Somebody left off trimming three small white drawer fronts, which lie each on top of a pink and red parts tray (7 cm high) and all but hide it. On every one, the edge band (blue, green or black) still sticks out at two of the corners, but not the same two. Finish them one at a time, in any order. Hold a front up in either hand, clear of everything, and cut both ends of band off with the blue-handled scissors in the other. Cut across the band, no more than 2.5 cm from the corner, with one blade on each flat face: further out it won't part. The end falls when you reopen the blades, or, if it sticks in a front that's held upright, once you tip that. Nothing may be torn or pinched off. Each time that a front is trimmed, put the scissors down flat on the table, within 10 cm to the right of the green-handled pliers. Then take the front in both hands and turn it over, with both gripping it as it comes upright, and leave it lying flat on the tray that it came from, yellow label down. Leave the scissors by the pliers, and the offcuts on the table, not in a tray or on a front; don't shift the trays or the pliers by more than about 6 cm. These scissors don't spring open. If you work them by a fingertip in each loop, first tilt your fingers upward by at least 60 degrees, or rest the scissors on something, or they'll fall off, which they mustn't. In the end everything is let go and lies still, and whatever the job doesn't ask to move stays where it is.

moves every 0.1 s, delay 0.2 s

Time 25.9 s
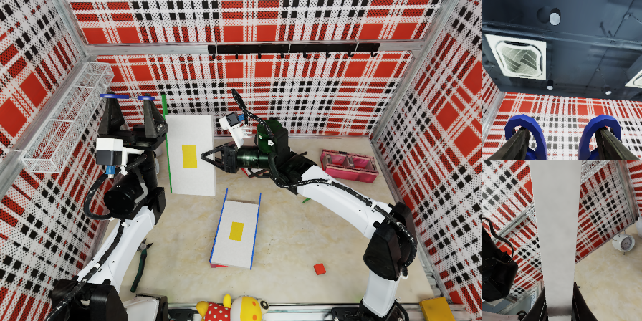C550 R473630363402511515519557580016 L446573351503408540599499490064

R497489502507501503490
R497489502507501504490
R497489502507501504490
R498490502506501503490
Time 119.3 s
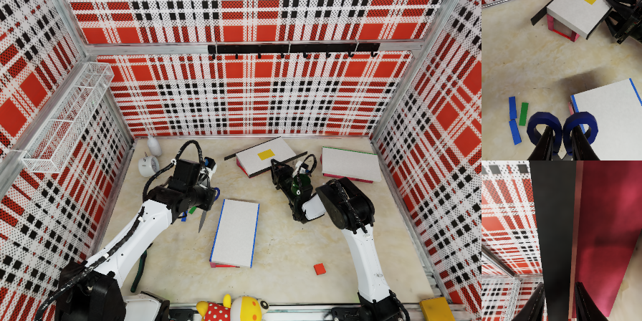C550 R528703416455502589500600498024 L475678366532574559590495457017

R498500501500500500484 L570401540540508474490
R499500500500500499484 L568401537540507473490
R499493500500500499484 L565398531539506472490
R499486500 L562393526540506471490
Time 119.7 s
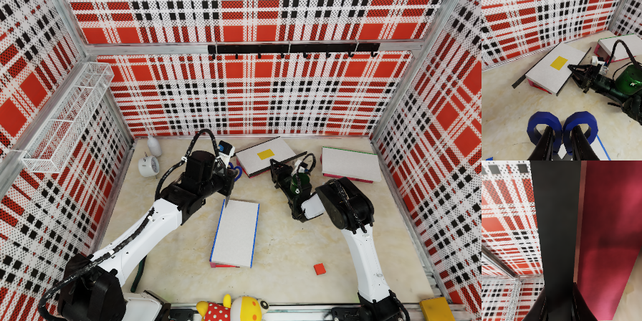C550 R528703417455502589500600498016 L494660375550547573585493447017

R501472500 L558389520540505470490
R503458501500499498490 L555388514541505469490
R513440503502498495490 L551390506540505468490
R522424505505496493490 L547392500539505467490
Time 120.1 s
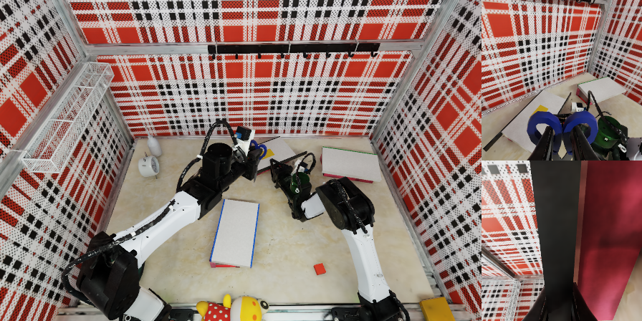C550 R528702417455504589500600496016 L513642382561516577579492439017

R534407505510494490490 L541395493539505466490
R545391505514492489490 L536398487538504465490
R549381502518491489490 L530404480538504465490
R546377498520489488490 L525409474537504465490
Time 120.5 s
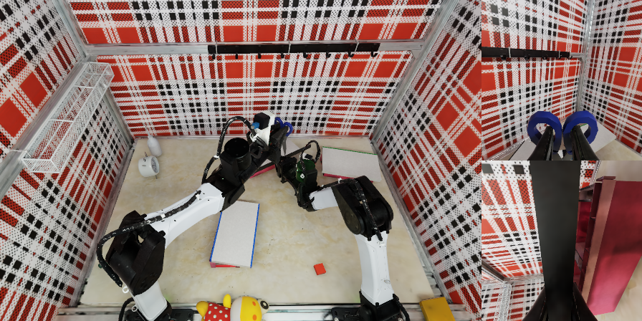C550 R533695419453518587511598486016 L529622385565480573574493433017

R541377493522487488490 L519418468537504466490
R538379488522486487490 L514426463536504466490
R539383481521486487490 L508438458535503467490
R540385476521487487490 L503448455534502468490
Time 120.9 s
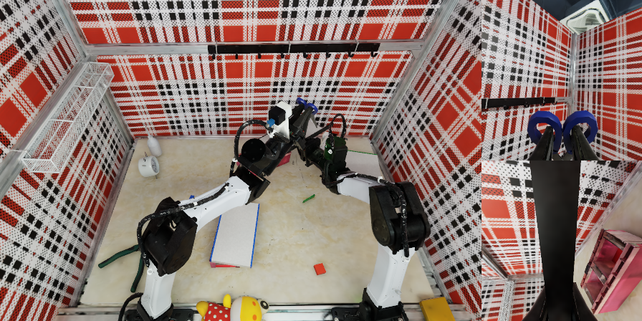C550 R551673421451520585523597491016 L542603383558444559568494427017

R541386470521488487490 L498461457529501473490
R541387466522488486490 L494471461524501477490
R539388461523489486490 L489480470517500484490
R538390457523489486490 L488485476512500488490
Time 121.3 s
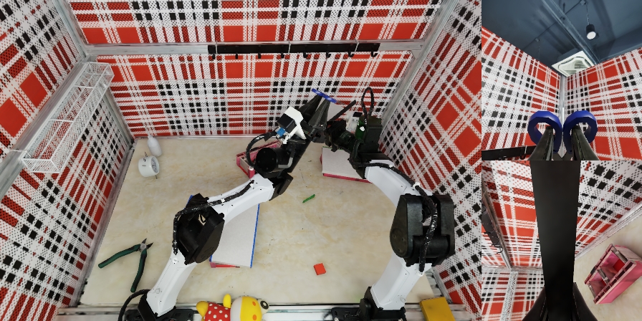C550 R566652419447521582534594499016 L547591375542418538565498424017

R536394451523490486490 L489490482509500491514
R535396447522490486490 L492493484507500493510
R534400442522491485490 L494494486506500494509
R532402438522491485490 L495496487506500494500
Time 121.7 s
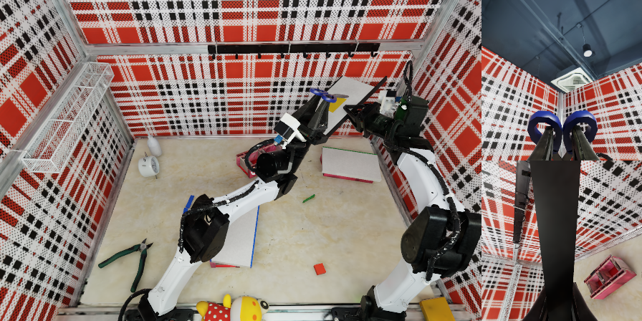C550 R583630413445518582544590509016 L544587370534411531565499424022

R529407434522492484490 L496496488505500495505
R526412431522492484490 L497497489505500495505
R515421433521492485490 L498497489505500496513
R505432437519492486490 L499497490504500496511
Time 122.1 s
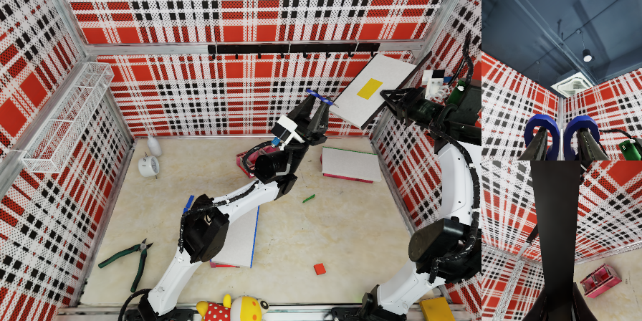C550 R599609401446514583553582520016 L542586369531409528565499424030

R488447448516491488490 L499498490504501496517
R477457456513491490490 L500498491504501496512
R472465464512491492490 L500498491504501497518
R473466466512493493490 L501499492504501497512
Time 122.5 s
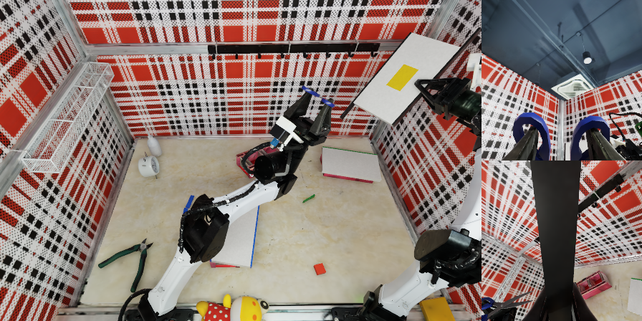C550 R607593389446510584561573530016 L541585368530408527565499424050

R477467469512494493490 L502500492503501497507
R479469472511494494490 L503501493503501498500
R483473476510495494490 L504502495
R485475478509496495490 L503502498
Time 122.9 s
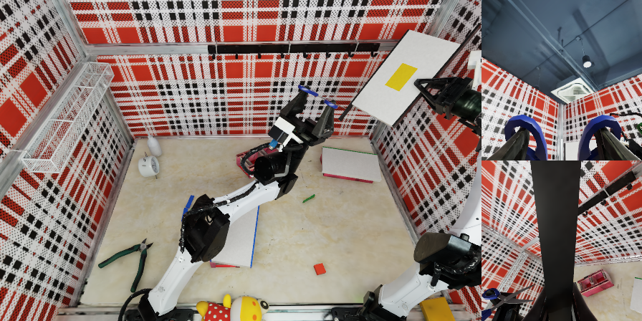C550 R604591386444509582561572534016 L541584367527407525565499424064

R485474479510496495490
R485474479510496495490
R486475480510496495490
R489479484509497495490
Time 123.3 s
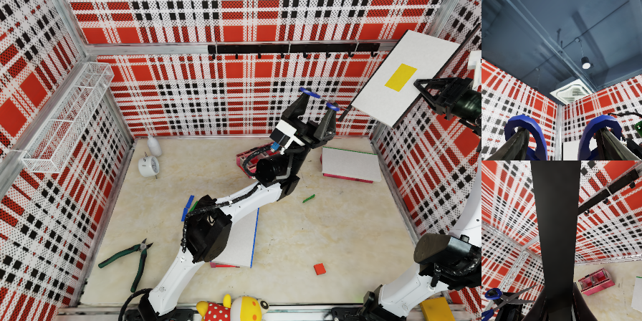C550 R603590385443509582561572534016 L541585366526407524565499424065

R494487491506498496490
R501496500503500498490
R505504507
R507508509497502502490
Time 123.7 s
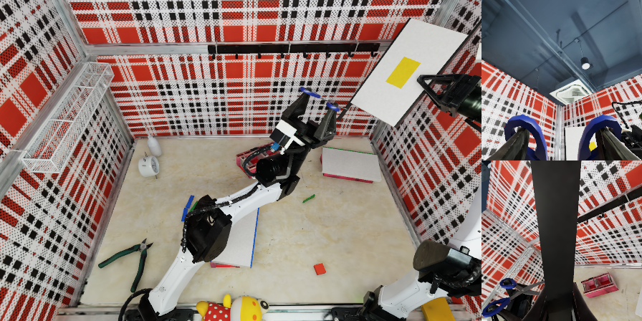C550 R598583378440504580562565544016 L541585366527407523565499424065

R507509509497502502490
R507510508496502502490
R507510508496502502490
R506509508497502502490
R505508507497501502490
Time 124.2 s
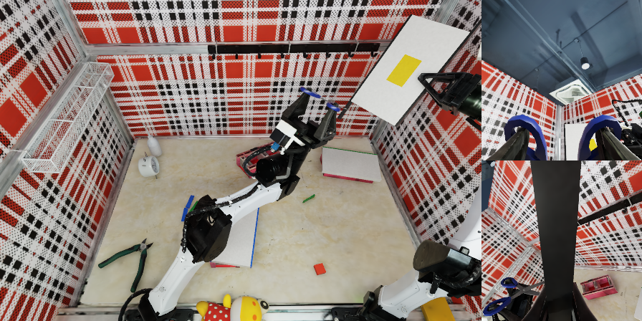C550 R598582378440503580563563545016 L542585366527407523565500424065

R503505504
hold
R499499498
R498498497
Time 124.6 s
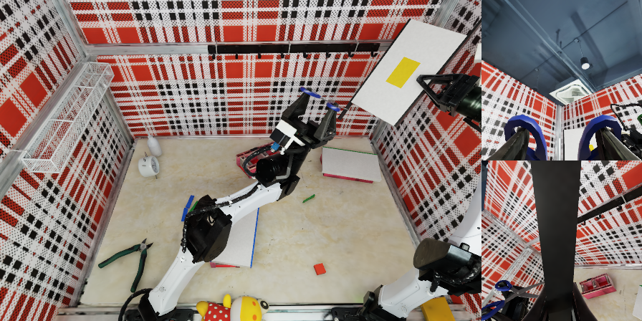C550 R600585381441505580563565542016 L542585366527407523565500424065

R498498497
R498498497
R498498497
R498498497
R494495497
R491493496502498499490
R485488493504497498490
R480483489505496497490
R476478484507496496490
R475474479508496495490
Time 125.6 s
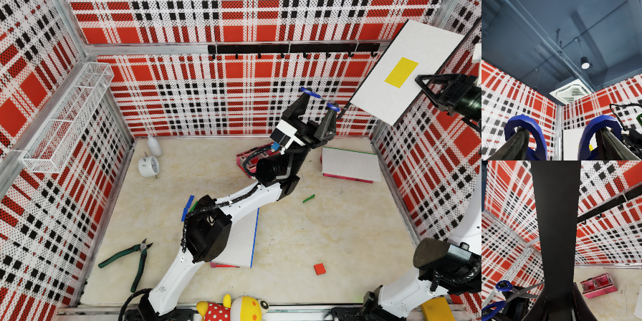C550 R598585381440505580562566543016 L542585366527407523565500424065

R477475477508497495490
R479476477508497496490
R482480479507498496490 L500500500499500500492
R485483482506498497490 L500500500499500500492
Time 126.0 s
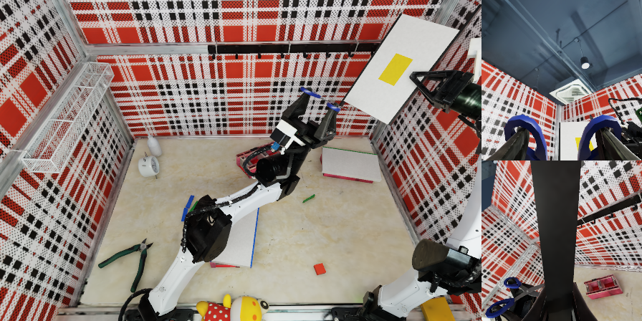C550 R593581378437503577561563548016 L542585366527407523565500424065

R489488488504498497490 L499500501499500500489
R493491492503499498490 L499500501500500500493
R494492494503500498490 L499500501500500500488
R495494495 L499500500500500500491
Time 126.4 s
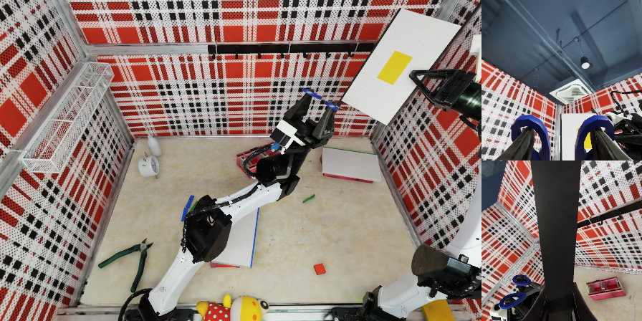C550 R590577374435501576562560551016 L542585366527407524565500424052

R496495495 L500500500500500500486
R496494495 L500500500500500500490
R496495495 L500500500500500500461
R495494495 L500500499500500500463
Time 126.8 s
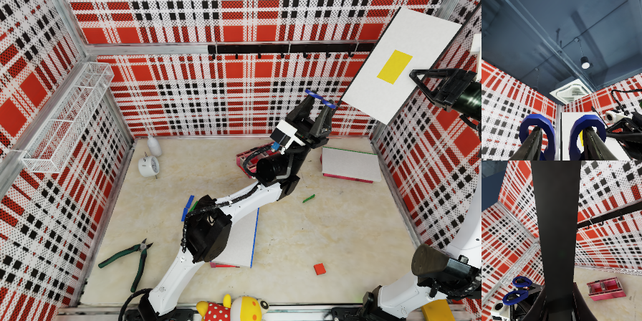C550 R589577374435501576562560551016 L542585366527407524565499424038

R496495495 L499500499500499500467
R496496495 L499500498501501500470
R497497495 L500500498500501500470
R497497496 L500500498500500500470
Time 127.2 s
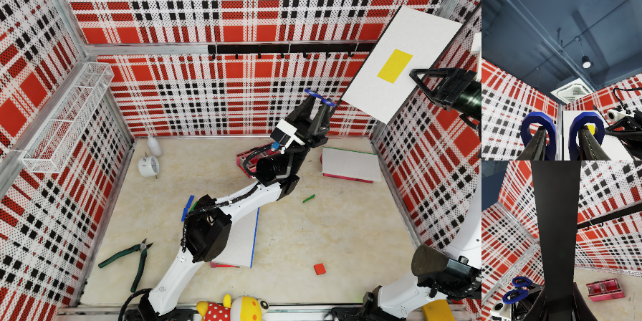C550 R589577374436501577562559551016 L542585366527407524565499424031

R498497497
R498498497
R499498498
L502500501
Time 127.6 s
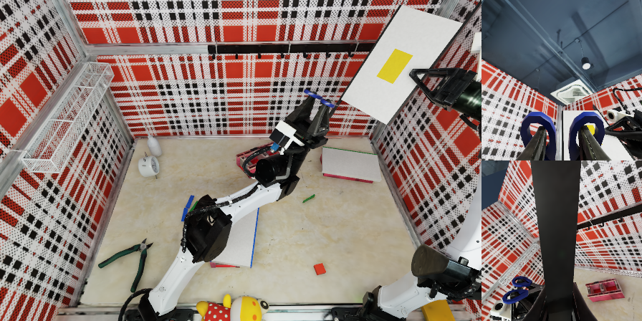C550 R589576373436501577563558552016 L541585366526406524565499424031

L502499501
L502499501
L501499501500500501514
L501499501500500501507
L501499500500500501509
R500500500 L497497499
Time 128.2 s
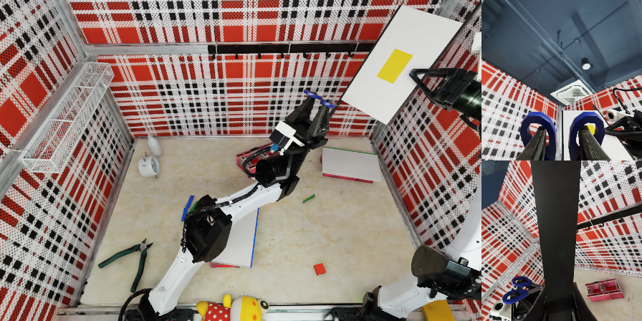C550 R589576373436501577563558552016 L542586366527407524565499424035

L495496498
R501501502 L495496498
R502501502 L495496498501500498509
R502502502 L495496498501500498509
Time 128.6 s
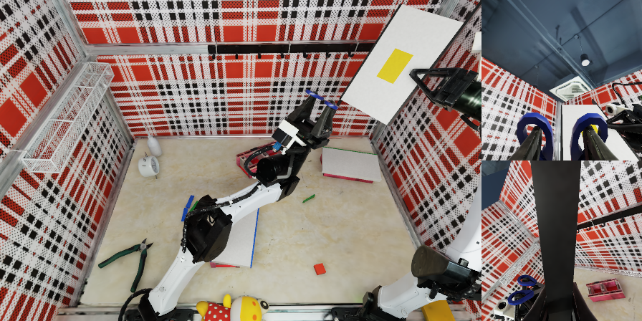C550 R588576373435501576563558552016 L543586367529408525565500424040

R502502503 L495496498501500498513
R503503504 L495496498501500498509
R506504506 L496496497501500498513
R508506508498502501490 L496496497501500498509
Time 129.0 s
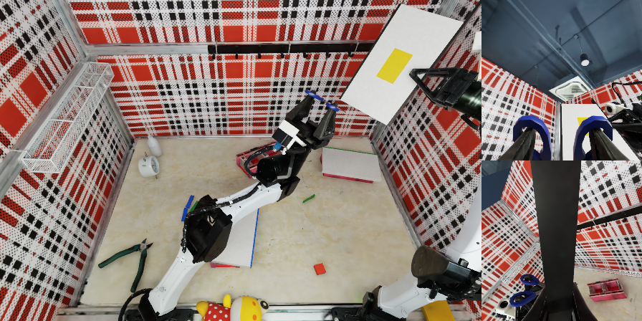C550 R588575372434500575562557554016 L543586366529408525565500424054

R513510512497503502490 L486492502501498498505
R517515517495504502490 L475487507500496498500
R525523525493505503490 L455480513500491499500
R533530533490506505490 L437475519500488500500
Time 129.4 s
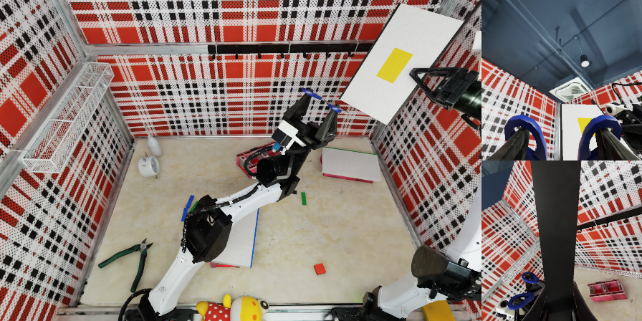C550 R588575372434500575562557554016 L542586366529407524565500424065

R526536539489504505490 L426473518500485500500
R515539542488502505490 L424474514500485499500
R488536538490497503490 L428480508500486500500
R464530533492493501490 L433487506499487501500
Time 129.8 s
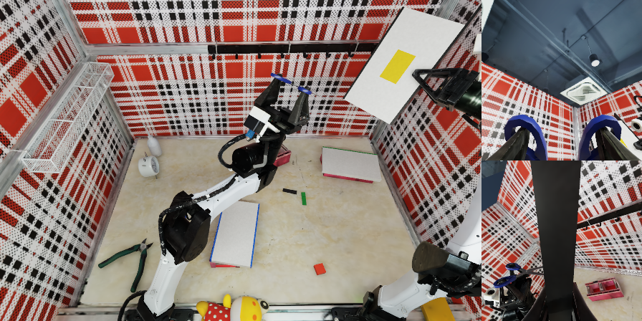C550 R592579377436502577561561550016 L522577371525407528575500433065

R442526527495489499490 L434493503498486502500
R435525524497489497490 L434495500497486502500
R434528524497490496490 L434497494497485502500
R435528524498491496490 L434498489498485501500
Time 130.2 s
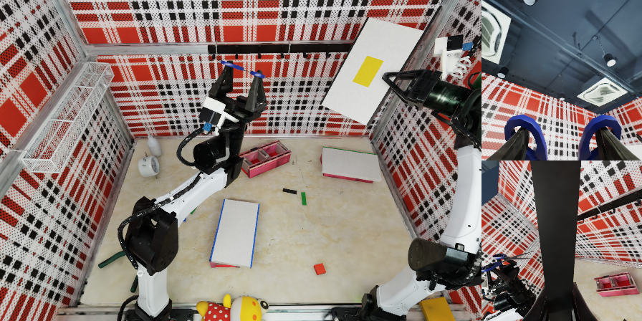C550 R577584382426505568554565554016 L497570371519407531585499447065

R434528524500492495490 L435503485497485501500
R433531525500492495490 L437507483497484501500
R432534525500493495490 L440513479496484501500
R431534524501494495490 L442515476496484501500
